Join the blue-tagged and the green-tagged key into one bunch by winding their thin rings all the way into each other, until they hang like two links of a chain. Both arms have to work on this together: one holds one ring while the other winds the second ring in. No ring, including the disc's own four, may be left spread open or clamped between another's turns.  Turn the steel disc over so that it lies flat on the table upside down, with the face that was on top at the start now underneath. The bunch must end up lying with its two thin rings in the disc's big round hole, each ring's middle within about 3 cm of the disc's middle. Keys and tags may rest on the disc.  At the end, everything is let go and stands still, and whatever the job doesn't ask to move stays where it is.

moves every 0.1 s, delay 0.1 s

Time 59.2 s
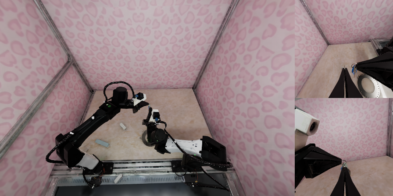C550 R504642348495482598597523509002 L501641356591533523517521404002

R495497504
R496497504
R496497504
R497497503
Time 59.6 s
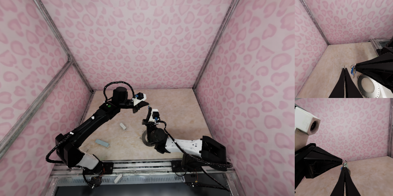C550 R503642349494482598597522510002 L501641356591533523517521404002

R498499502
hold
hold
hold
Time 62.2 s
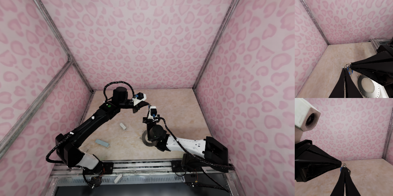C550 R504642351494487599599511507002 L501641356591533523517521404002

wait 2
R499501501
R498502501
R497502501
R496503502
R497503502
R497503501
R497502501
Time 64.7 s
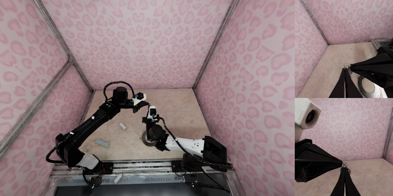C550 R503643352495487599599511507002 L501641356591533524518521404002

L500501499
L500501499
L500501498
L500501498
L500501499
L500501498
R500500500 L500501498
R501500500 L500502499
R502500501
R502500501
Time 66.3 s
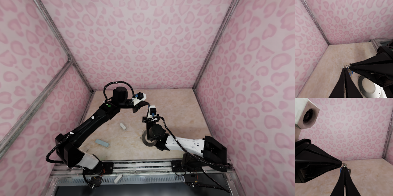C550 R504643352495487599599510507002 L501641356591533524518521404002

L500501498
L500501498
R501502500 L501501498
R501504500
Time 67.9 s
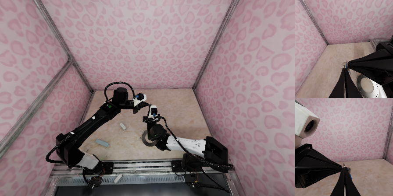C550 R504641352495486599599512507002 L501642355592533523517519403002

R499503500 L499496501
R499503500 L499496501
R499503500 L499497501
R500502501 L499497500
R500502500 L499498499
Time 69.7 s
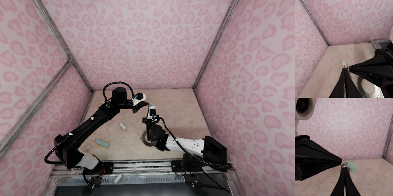C550 R503644352494488599599509507002 L501640355592531524518521404002

R501494499 L501505502
R501494499 L501505502
R501494499 L501505502
R501494499 L501505502
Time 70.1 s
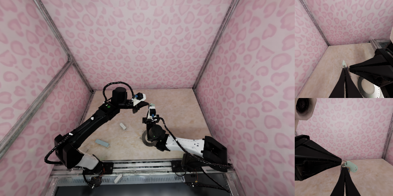C550 R504644352494488599599509507002 L501640355592531523517521404002

R501495500 L501505503
R500495500 L501505503
R500496500 L500505503
R500496500 L500505503
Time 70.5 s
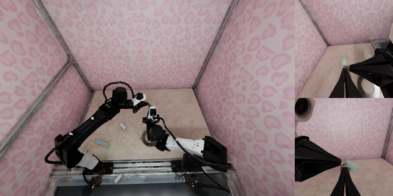C550 R504644352495487599599509506002 L501640355592531523517521404002

R500496500 L500505503
R500496500 L500504502
R500497500 L500504501
R500497500 L499503501
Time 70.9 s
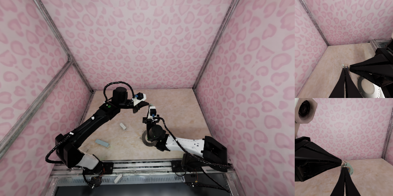C550 R504644352495487599599510506002 L501640355592531523517521404002

R500497500 L499502501
R500498500 L499502501
R500498500 L499502501
R500498500 L499502501
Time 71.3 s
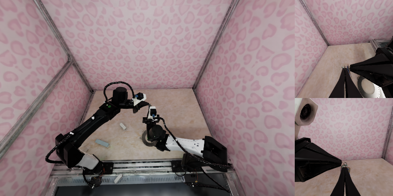C550 R504643352495487599599510506002 L501641356592532523517521404002

R500498500 L499502500
R500498500
hold
hold
hold
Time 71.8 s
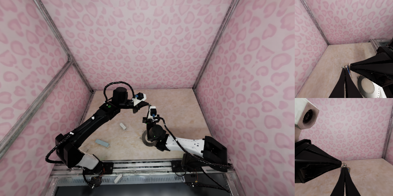C550 R504643352495487599599511506002 L501641356592532524518520404002

hold
R500500500499499502499
R501500500499499504499
R501501500499499505499
R502502501499499505499
R501503501499499504499
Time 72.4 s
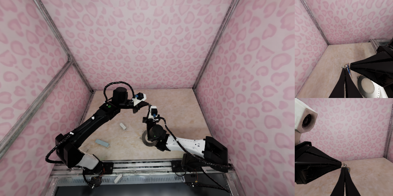C550 R504642352495487599599515507002 L501641356592533524518520404002

R501503501
R500503500
R500504500
R500504500 L500498500
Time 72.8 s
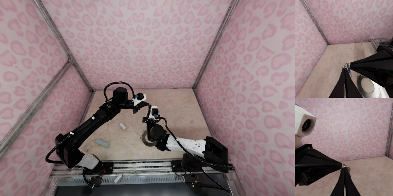C550 R504642352494487599598519508002 L501642356591533524518520404002

R500504500 L500498500
R500504500
R500504500 L500498499
R500503500 L500498500
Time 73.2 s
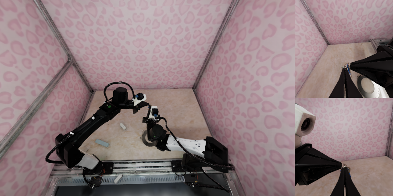C550 R504642352494487599598518508002 L501642356591533524518520404002

R500503500 L500498500
R501502500
R501502500 L501498499
R500502500 L501498499
R500503500 L500498499
R500503500
R500502500
hold
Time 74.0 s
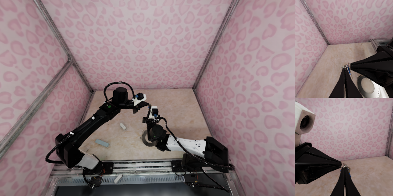C550 R504643352494487599598518508002 L501641356592533524518520404002

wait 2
R499500500
R498500500
R497500500
R496500500
R497500501
R497500501
R498500501
R498499501
R498499501
R498499501
R499497501
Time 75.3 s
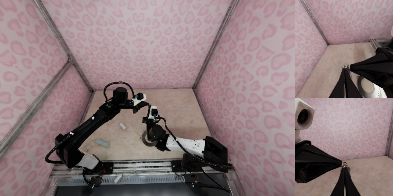C550 R503644352494488599598517508002 L501641356592532524518521404002

R500496500
R501495500
R501496500
R500497500
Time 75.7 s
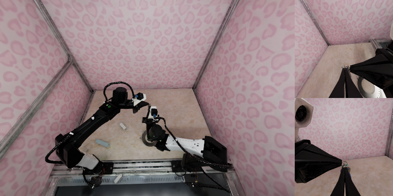C550 R503644352494488599598517508002 L501641356592532524518521404002

R500497500 L500502500
R500498500 L500502500
L500503500
L500503500
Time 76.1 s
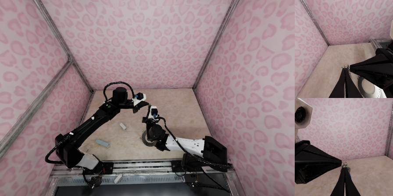C550 R503643352495488599598518507002 L501640356592532524518521404002

R500499500 L500503500
R501499500 L500503500
R502499500 L500502500
R503499501 L500502500
R504500501 L500502500
R504500500 L500502500
R503500500 L500502500
R503500500 L500502500
R503500500 L500502500
R503500500 L500502500
R503500500 L500502500
R503500500
R503500500 L500502500
R503500500
R503500500
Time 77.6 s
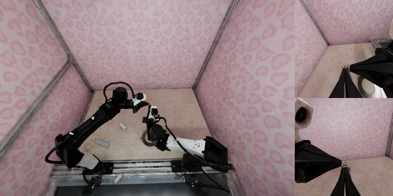C550 R504643352493488599598517509002 L501640356592532524518521404002

R503500500
R503500500
R502500500
R502500500
R502500500
R502500500
R502500500
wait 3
R502499500499501502499
R503499500499500503499
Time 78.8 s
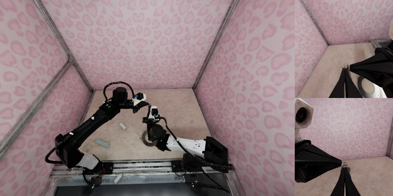C550 R503644352492488599598517510002 L501641356592532524518521404002

R504499500499500504499
R505498500499500504499
R504499501499501503499
R503503502
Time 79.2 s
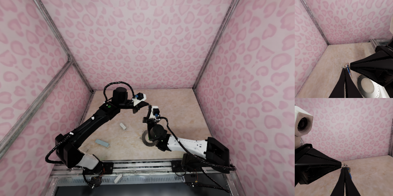C550 R504642351491487599597523511002 L501642355591533523517519403002

R503505502 L501497501
R497506501498500497499 L502493502504500498499
R494506500498498496499 L502493503504500498499
R493506500498498496499 L501493503504500498499
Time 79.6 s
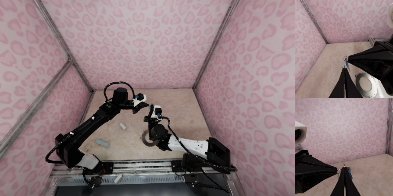C550 R507642352496487599596526507002 L501643355591535522517518403002

R493506500499498496499 L501493503504500498499
R494504500499498497499 L501494502503500498499
R495503501500498497499 L501496501
R495503501 L500498501
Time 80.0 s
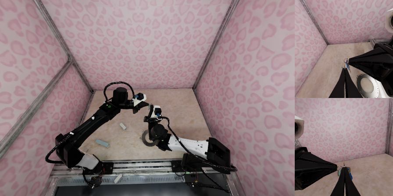C550 R506643352496488599597524507002 L501641355592532523517520404002

R496502501
R497502500
R498502500
R498502500
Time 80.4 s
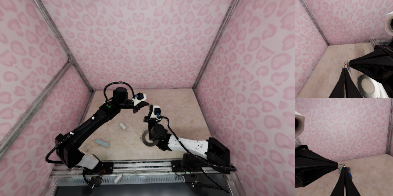C550 R506643352495488599597523508002 L501641356592532524517521404002

R498501501
R498501500
R498501500
hold
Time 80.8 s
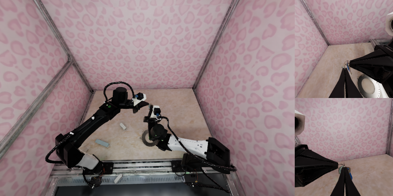C550 R506643352495488599597522508002 L501641356592532524518521404002

hold
hold
hold
hold
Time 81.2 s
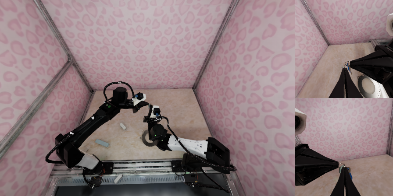C550 R505643352494488599597522509002 L501641356592532524518521404002

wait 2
R500500499501496495499
R500500498503492490499
R498500497505488485499
R499497498507487483499
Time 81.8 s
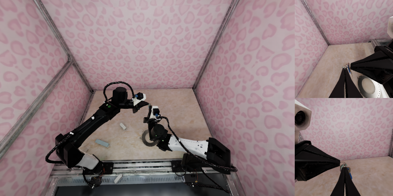C550 R504644352486487598598514516002 L501641356592532524518521404002

R499494498508487483499
R497494498508486482499
R498494498506490488499
R499494497504494493499
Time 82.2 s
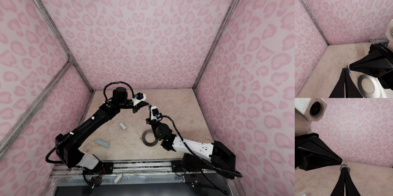C550 R504644353470485594595495529002 L501641356592532524518521404002

R499495497502497497499
R501495497
R503495498
R503494498
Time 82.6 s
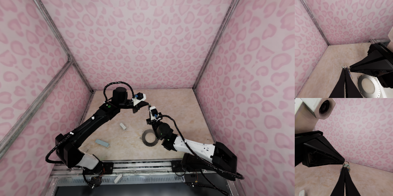C550 R503645352468485594595492531002 L501641356592532524518521404002

R503494498
R503495498
R502496499
R501498500
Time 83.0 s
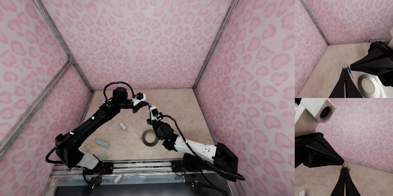C550 R504643352468484593595492532002 L501641356592532524517521404002

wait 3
R501500502
R502500502
R502499503
R501499502
R501500502
